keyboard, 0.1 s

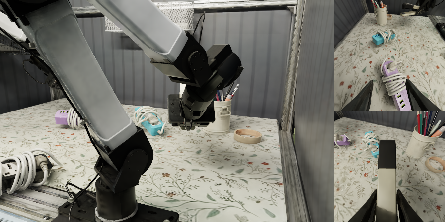R 46 188 598, -8 58 81, 100 3 9, 34. L -325 157 884, 79 58 -21, -24 -3 -97, 63. Camera 298, 0 26 96, 100 0 0

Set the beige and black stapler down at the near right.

R> d10 f4 s10 e3 x34
